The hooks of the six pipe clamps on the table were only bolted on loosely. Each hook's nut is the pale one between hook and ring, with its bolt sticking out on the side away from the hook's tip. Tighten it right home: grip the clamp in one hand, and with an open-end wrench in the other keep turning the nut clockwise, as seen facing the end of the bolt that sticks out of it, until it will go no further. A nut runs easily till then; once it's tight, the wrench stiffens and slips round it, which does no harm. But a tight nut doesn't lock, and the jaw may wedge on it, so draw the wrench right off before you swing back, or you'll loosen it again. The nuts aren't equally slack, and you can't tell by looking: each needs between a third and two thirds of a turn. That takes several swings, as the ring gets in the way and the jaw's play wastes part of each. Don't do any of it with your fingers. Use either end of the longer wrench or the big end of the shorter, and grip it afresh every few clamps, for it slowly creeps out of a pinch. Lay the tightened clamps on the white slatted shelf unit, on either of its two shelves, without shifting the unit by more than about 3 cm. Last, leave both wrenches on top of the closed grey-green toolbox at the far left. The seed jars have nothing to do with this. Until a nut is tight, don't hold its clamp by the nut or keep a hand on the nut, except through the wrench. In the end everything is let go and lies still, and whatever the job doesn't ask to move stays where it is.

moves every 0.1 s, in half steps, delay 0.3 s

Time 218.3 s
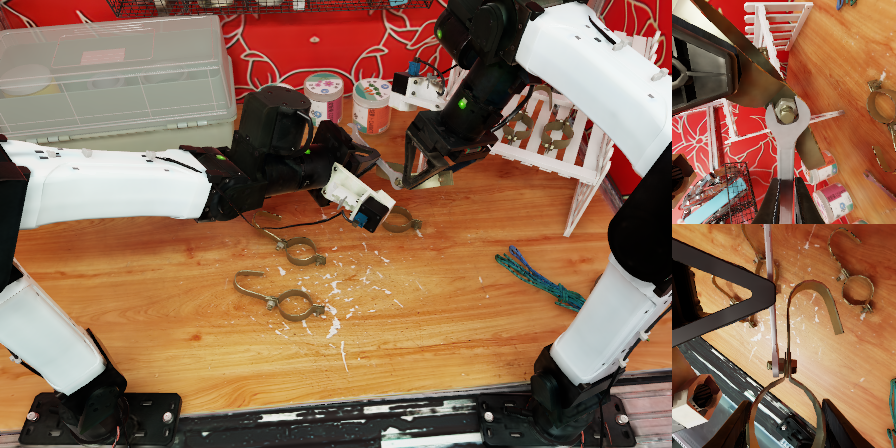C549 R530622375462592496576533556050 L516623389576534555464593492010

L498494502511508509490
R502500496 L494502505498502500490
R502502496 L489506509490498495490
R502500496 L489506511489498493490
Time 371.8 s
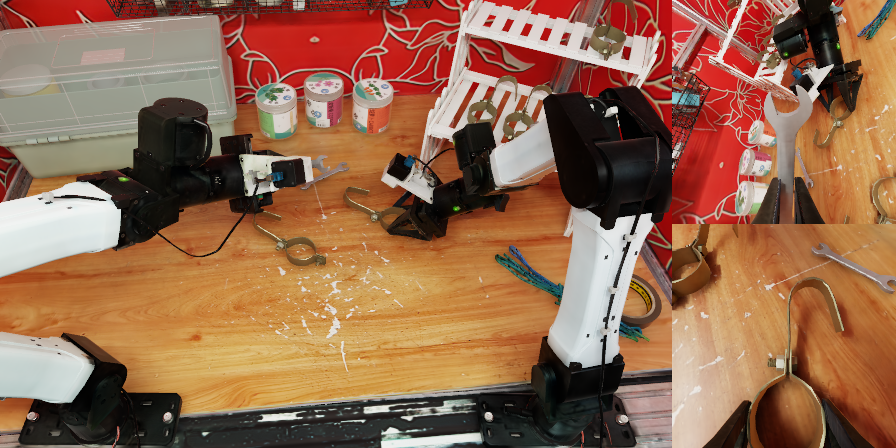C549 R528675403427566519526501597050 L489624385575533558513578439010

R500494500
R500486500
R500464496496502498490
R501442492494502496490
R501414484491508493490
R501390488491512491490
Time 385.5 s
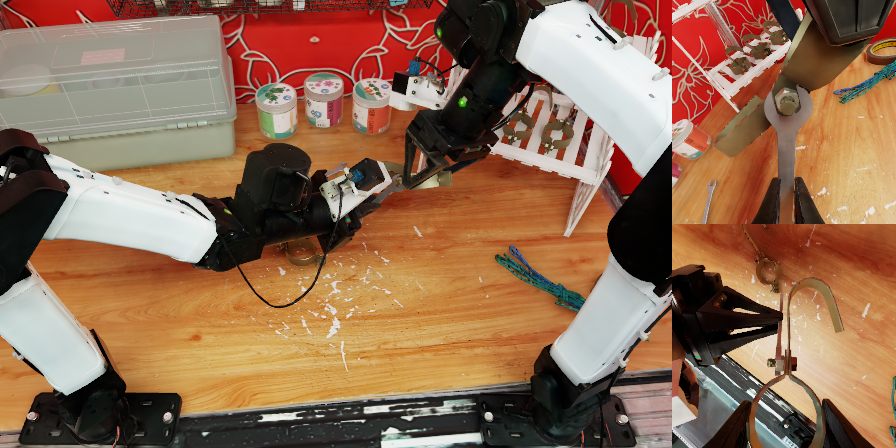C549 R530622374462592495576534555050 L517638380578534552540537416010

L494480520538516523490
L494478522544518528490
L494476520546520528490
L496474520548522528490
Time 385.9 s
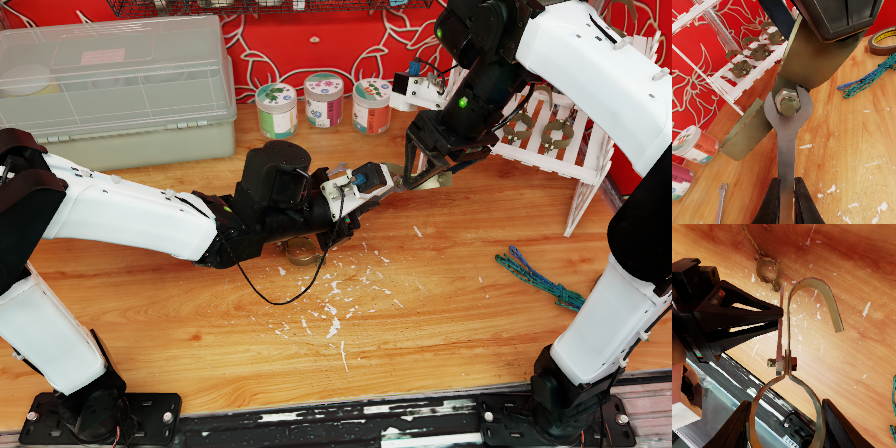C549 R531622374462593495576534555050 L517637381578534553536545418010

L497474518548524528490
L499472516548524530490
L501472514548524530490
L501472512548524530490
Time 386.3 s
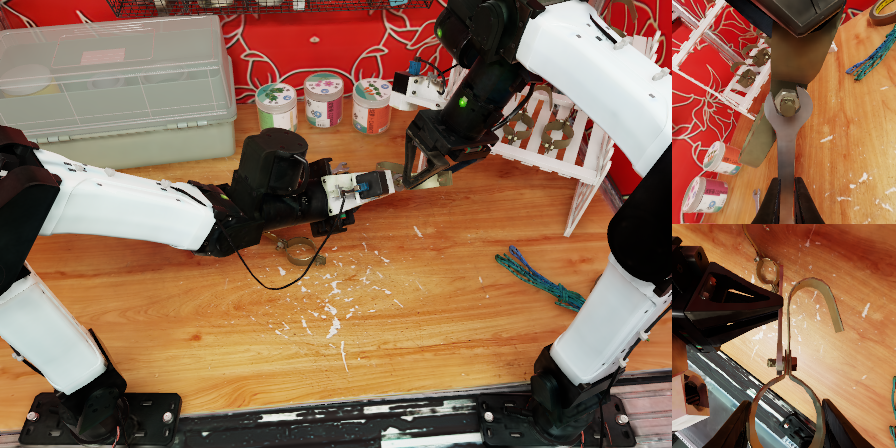C549 R530622374462592495576534555050 L515635385577534554520567429010

L503472510548524530490
L503470508548524530490
L505470506548524530490
L508470505548526530490
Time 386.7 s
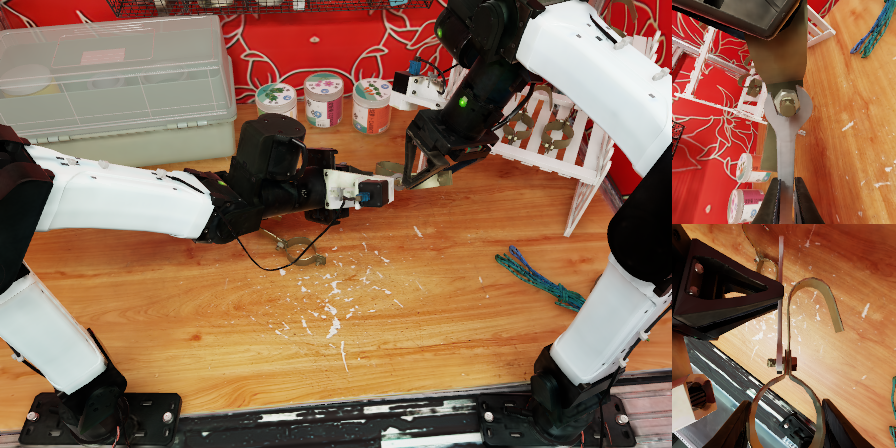C549 R530622374462592496576534555050 L515632387576534555503583444010

L508472503548526530490
L510472501548526530490
L510472499548526530490
L510472497546526532490
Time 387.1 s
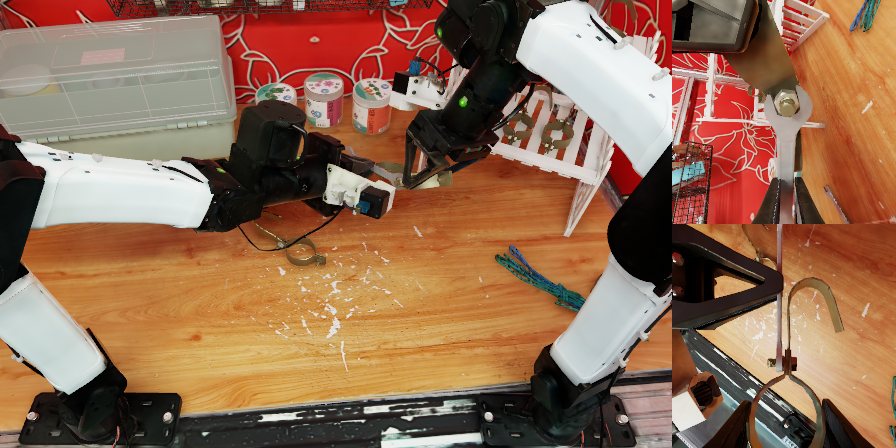C549 R531622374462592495576534555050 L515628389576534555487591462010

L512474495546526532490
L513476493546524532490
L513476491546524532490
L508482495536520525490
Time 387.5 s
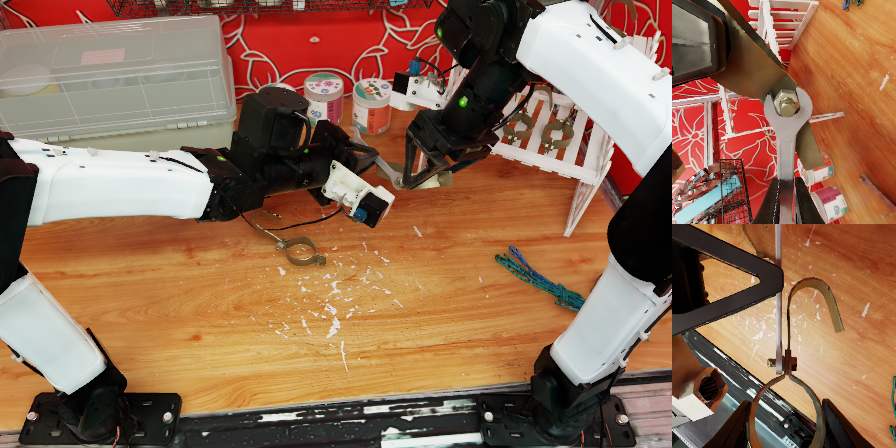C549 R531622374462592495576534555050 L516624390576533555468594488010

L506488497526516520490
L500498502509508507490
L496508504494502498490
L493510507489502493491
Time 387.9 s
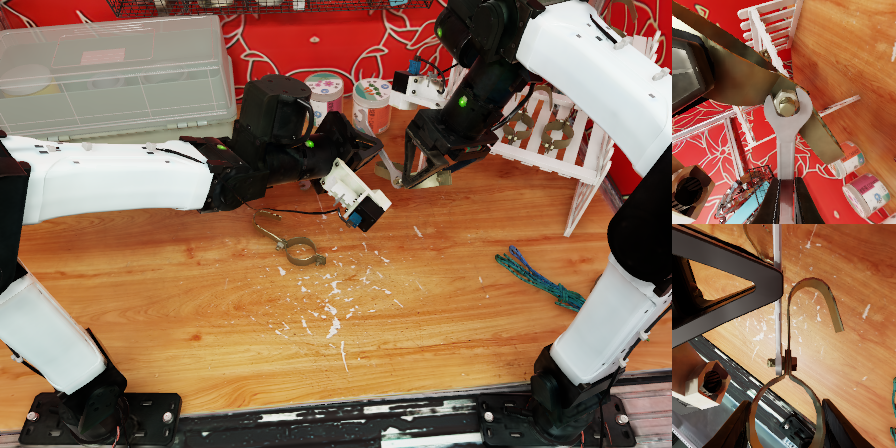C549 R530622374462592496576534555050 L517620391577533555455589510010

L489510511489500493491
L487508517491500493490
L484508521492500495490
L486506519494502496490
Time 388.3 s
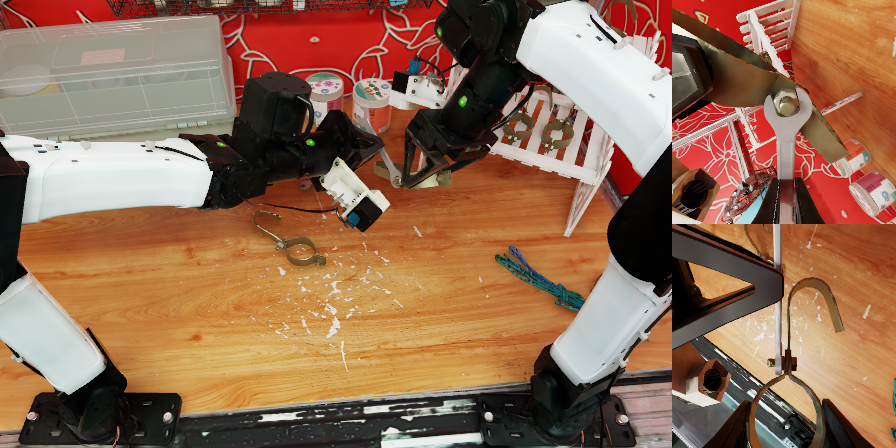C549 R530622374461592496576535556050 L517619391577533554454588512010

L491506513494504498490
R500500504 L498506504494506498490
R500500504 L502506500494506498490
R500500504 L500512498489504493490
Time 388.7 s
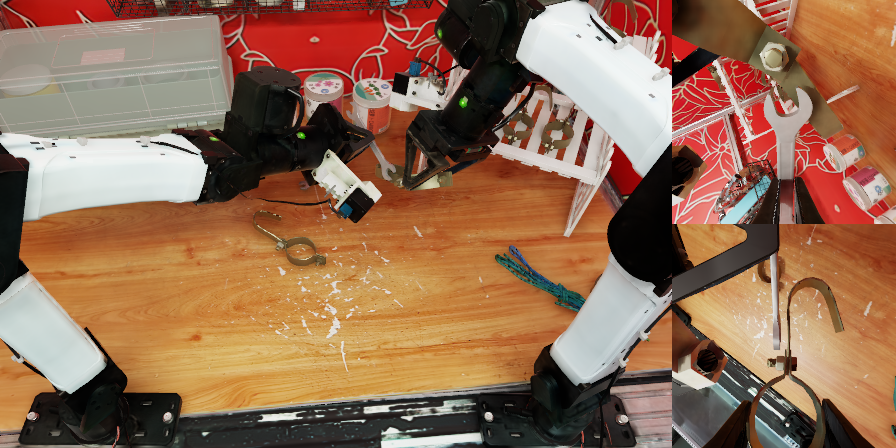C549 R530622374462592495576535555050 L514619394576533556455589509010

R498498504 L496518498485502491490
L492528497473496484490
L491538493466492477490
R498498504 L491548487456490472490
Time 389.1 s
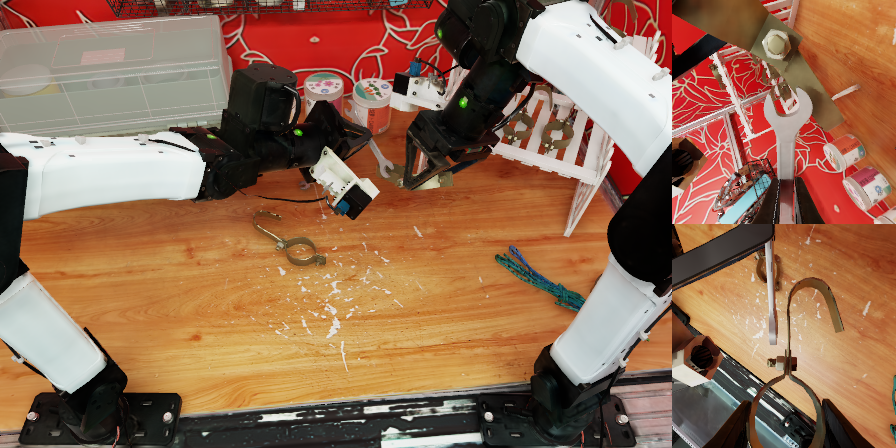C549 R531622374462593495576534555050 L513619395577532555457590508010

L491552485452488470491
L493546485451486466490
L495544484451486464490
L497544482451486464490
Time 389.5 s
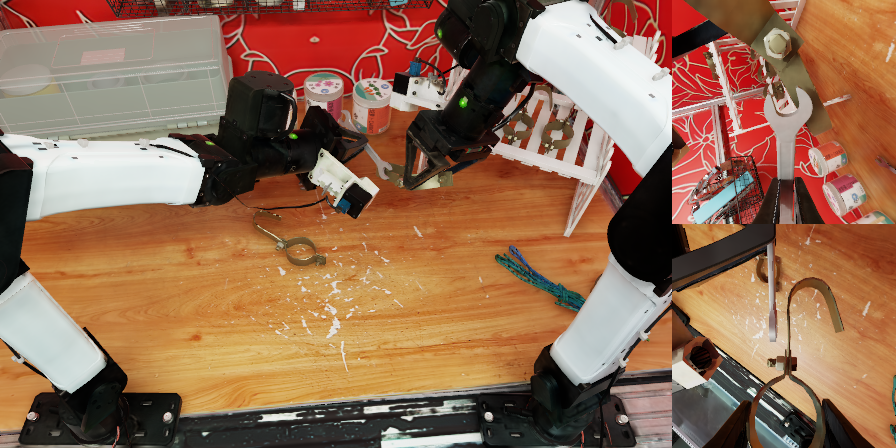C549 R531622374462593495576534555050 L512623395577533555465593493010

L500542480451486464490
L502540476451486464490
L504540474451486464490
L504534478462490473490
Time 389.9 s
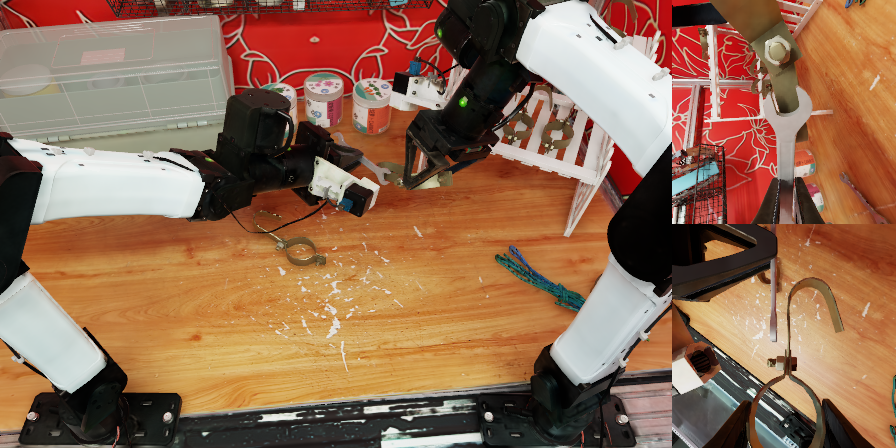C549 R531622374462592495576534555050 L511628393576534555480593470010

L506530478466490475490
L503528482470490477490
L504532480470490479490
L501532484475494484490
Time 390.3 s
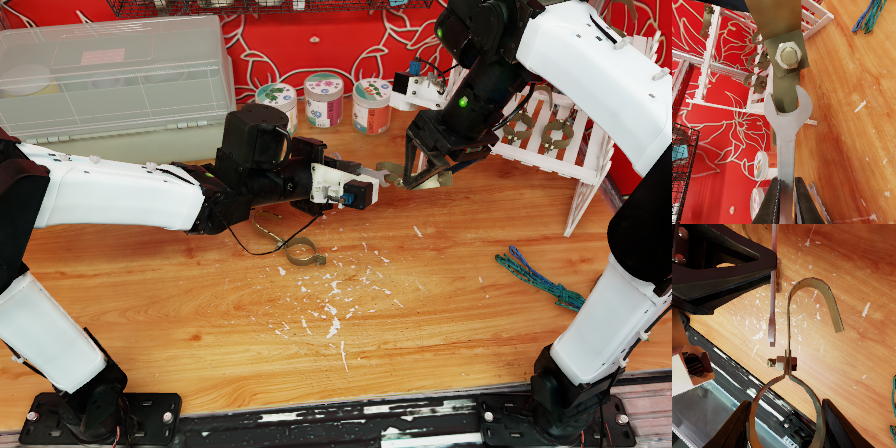C549 R531622374462592495576534555050 L510631391577533554497587451010

L503530484475494484490
L505530484473492484490
L507532483473494486490
L507532485479496490490
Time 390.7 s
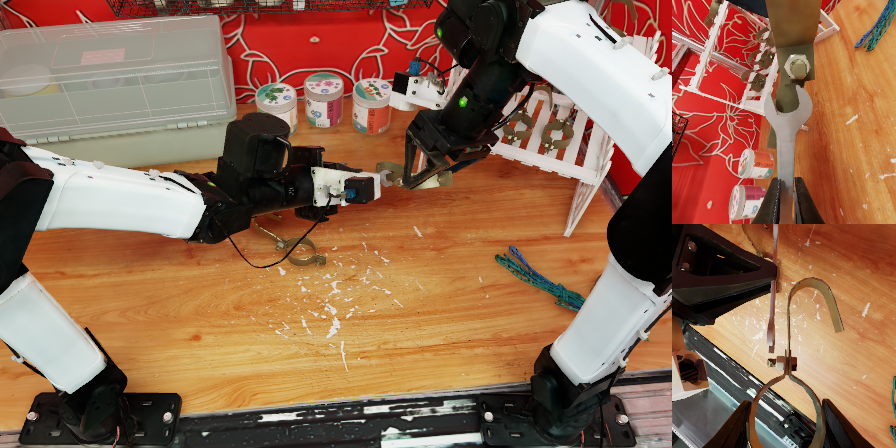C549 R530622374462592495576534555050 L511633389577532555508581442010

L503534488483496493490
L501534490486498497490
L501536492490500499490
L501534492492502501490
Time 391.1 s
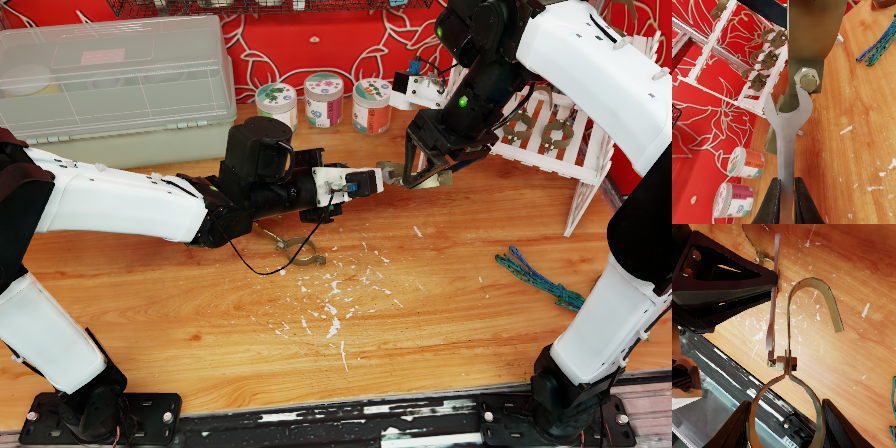C549 R530622374462592495576534555050 L512632388578531555515575436010

L501534492492502501490
L501532492494502502490
L500522494
L502508496
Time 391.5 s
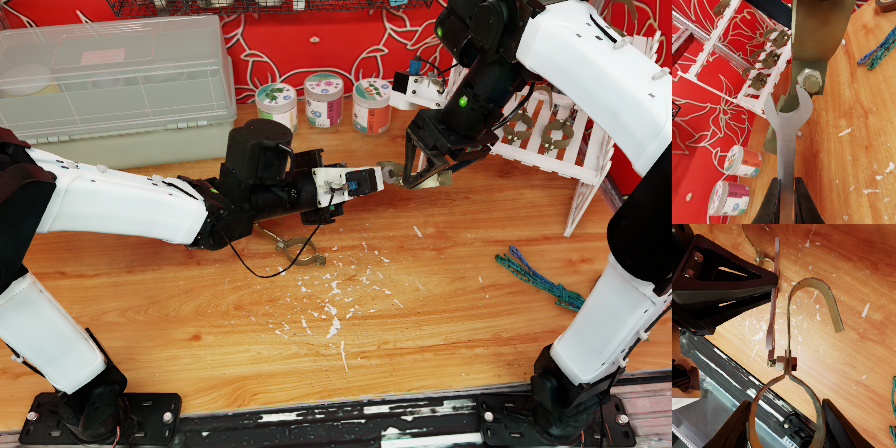C549 R530622374462592495576534555050 L512633388578531555518573434010

L504498496
L504496498
hold
hold
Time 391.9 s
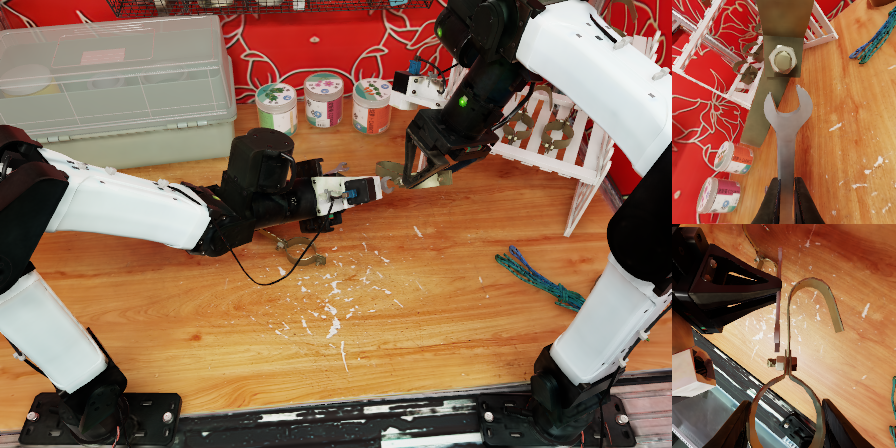C549 R530622374462592495576534555050 L512637387577533554517571432010

hold
hold
L504500496496500500490
L509498493494498498490
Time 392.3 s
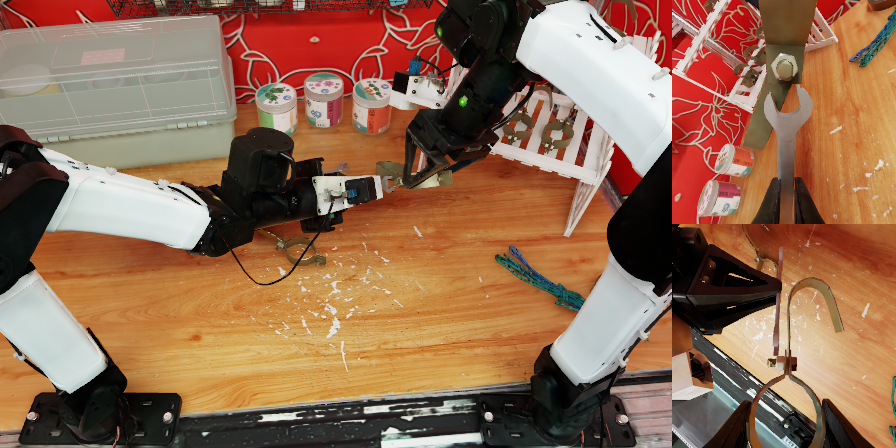C549 R530622374462592495576534555050 L512637387578532554517571432010

L513498489492496495490
L509498493492496497490
L504496500496494500490
L502492502
L502492502494496498490
L502490502491494493490
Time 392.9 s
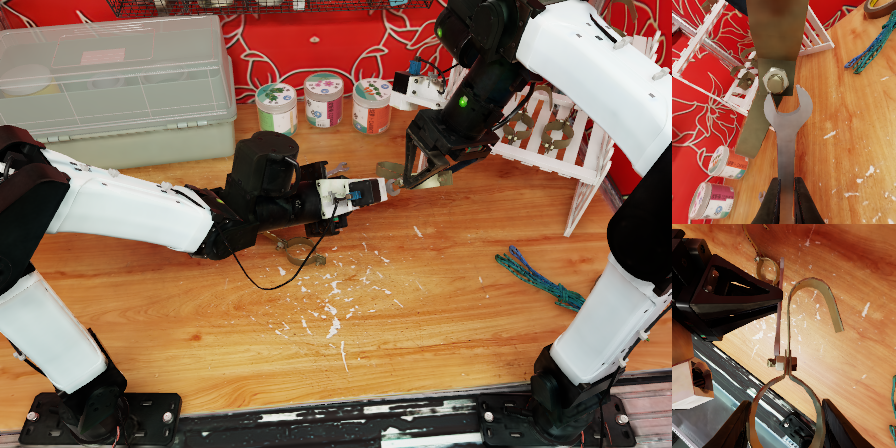C549 R531622374462593495576534555050 L514637385578533553518569430010

L502490504487494491490
L502490504485492491490
L502490504496496498490
L502490504508502505490
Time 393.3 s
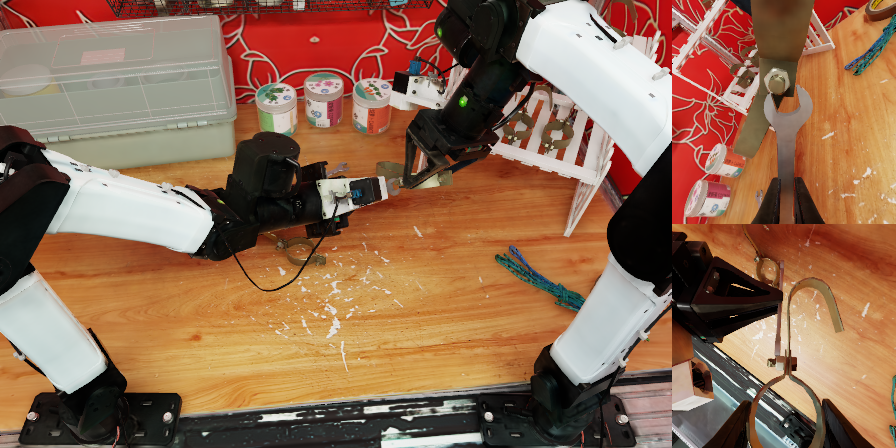C549 R531622374462592495576534555050 L514637385578533553520567428010

L500490504517506511490
L500492506525508516490
L502490504513504509490
L502488504500498500490
